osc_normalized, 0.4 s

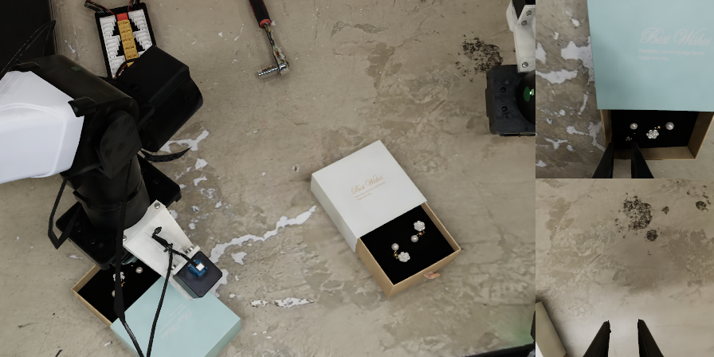R 267 -338 91, 45 -6 -89, -14 -99 0, 27. L 208 77 51, 0 -1 -100, -62 78 -1, 18. Camera -120 4 725, 49 -10 -87, -20 -98 0

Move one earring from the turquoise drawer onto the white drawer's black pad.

[0.000, 0.000, 0.000, 0.000, 0.000, 0.000, 0.42, -0.026, 0.036, -0.028, 0.031, 0.035, 0.001, 0.62]
